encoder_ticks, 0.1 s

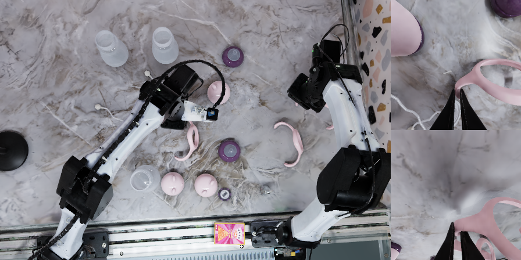R joints -10 121 89 -60 0 31, 385 -374 35, -1 0 -100, -65 -76 1, 11. L joints -40 137 116 -64 10 60, 357 -26 33, -5 -20 -98, -98 18 2, 7. Camera 221 -45 943, 10 -2 -99, -6 -100 1
1937,3420,3064,1369,2049,2400,11,1588,3611,3372,1323,2165,2736,7

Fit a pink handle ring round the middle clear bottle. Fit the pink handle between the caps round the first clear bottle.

1937,3404,3078,1350,2050,2399,0,1589,3594,3389,1309,2163,2737,1
